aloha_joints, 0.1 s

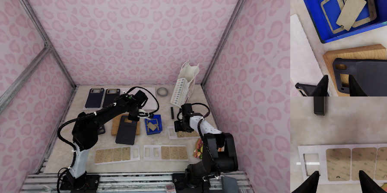R joints 1 86 49 -38 0 0, 295 -298 49, 25 1 -97, 2 -100 0, 67. L joints -42 122 106 -60 -5 62, 358 -2 106, 23 -10 -97, -94 23 -25, 36. Camera -118 -55 890, 64 0 -77, -1 -100 0
[-0.739, 2.122, 1.856, -1.053, -0.085, 1.088, 0.39, 0.021, 1.504, 0.852, -0.660, 0.005, 0.000, 0.71]

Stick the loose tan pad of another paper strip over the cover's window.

[-0.945, 2.006, 1.691, -0.713, -0.247, 1.040, 0.39, 0.017, 1.508, 0.867, -0.694, -0.008, -0.014, 0.72]
